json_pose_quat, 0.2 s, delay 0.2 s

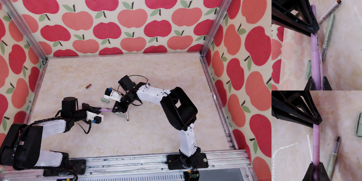R 276 61 67, -14 67 -73, 90 -22 -38, 10. L 285 148 56, 45 -72 -53, -67 12 -73, 16. Camera -137 -44 913, 53 -2 -84, -5 -100 -1
{"right": {"position": [0.276, 0.061, 0.067], "rotation": [0.343, -0.770, -0.520, -0.141], "gripper": 0.010}, "left": {"position": [0.285, 0.148, 0.056], "rotation": [0.008, -0.454, 0.749, -0.483], "gripper": 0.016}}

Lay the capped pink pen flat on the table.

{"right": {"position": [0.276, 0.068, 0.081], "rotation": [0.362, -0.743, -0.534, -0.178], "gripper": 0.000}, "left": {"position": [0.280, 0.151, 0.076], "rotation": [-0.025, -0.397, 0.754, -0.522], "gripper": 0.000}}
